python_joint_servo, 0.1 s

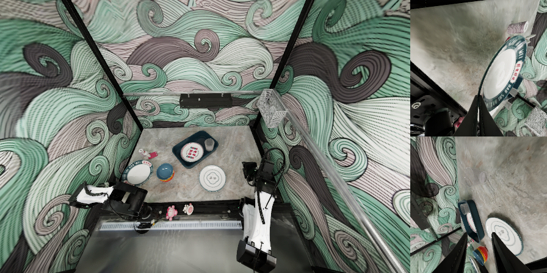R joints -23 36 41 -51 -28 64, 212 -307 202, 75 19 -63, -62 -15 -77, 41. L joints 82 65 46 -80 35 11, 115 416 138, 56 -21 -80, 77 -22 60, 4. Camera -135 -70 894, 65 0 -76, -1 -100 -1
right.servo_j([-0.405, 0.625, 0.714, -0.899, -0.483, 1.113])
right.gripper.move(0.041)
left.servo_j([1.435, 1.132, 0.811, -1.393, 0.609, 0.184])
left.gripper.move(0.004)

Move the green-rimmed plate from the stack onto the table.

left.servo_j([1.437, 1.156, 0.692, -1.244, 0.603, 0.185])
left.gripper.move(0.000)
